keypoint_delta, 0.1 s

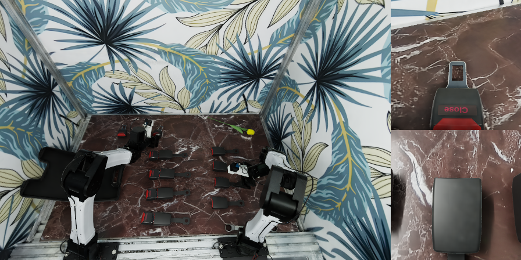R 216 822 350, -65 76 3, 3 -1 100, 66. L -209 829 607, 23 50 83, 96 0 -27, 71. Camera 894, 3 79 61, 100 -4 0

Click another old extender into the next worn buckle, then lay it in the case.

R490527499487490502492489511 L504516513506501498498501502
